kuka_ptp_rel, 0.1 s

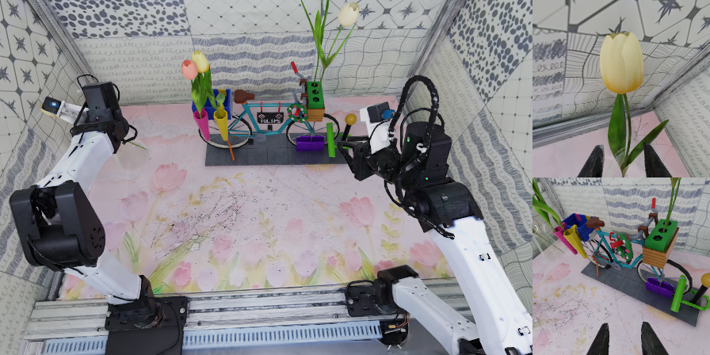R joints 9 47 54 -30 -21 1, 283 -194 317, 78 50 -38, 48 -86 -16, 22. L joints 4 97 76 -12 -45 -50, 456 469 242, 51 75 -42, 85 -36 38, 30. Camera -117 2 858, 51 -2 -86, -5 -100 -1

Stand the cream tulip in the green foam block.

R: GRIP(22.3)
L: PTP_REL {A1 0.42, A2 1.44, A3 1.77, A4 -0.08, A5 0.39, A6 -2.10}
L: GRIP(30.7)
